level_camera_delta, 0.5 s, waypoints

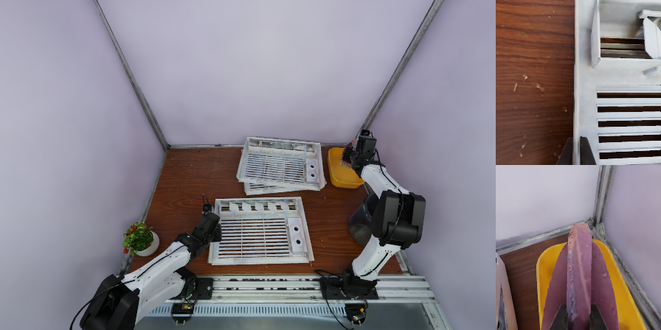R 480 697 633, 30 55 78, 93 0 -37, 18. L -167 850 335, 7 81 58, 100 -9 1, 5. Camera 891, -2 78 63, 100 2 0

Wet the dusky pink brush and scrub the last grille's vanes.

R503574516504497500482 L500500500500500500495
